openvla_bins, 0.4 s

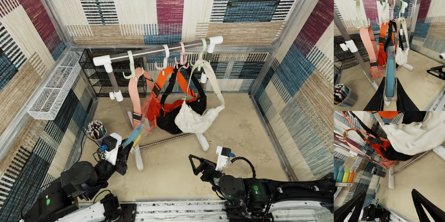R 125 198 670, -55 -48 68, 59 36 72, 92. L -134 112 565, 49 -59 64, 86 43 -27, 19. Camera 881, -1 -62 -78

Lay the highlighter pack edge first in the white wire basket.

134 136 134 151 145 99 255 96 114 122 127 112 99 0
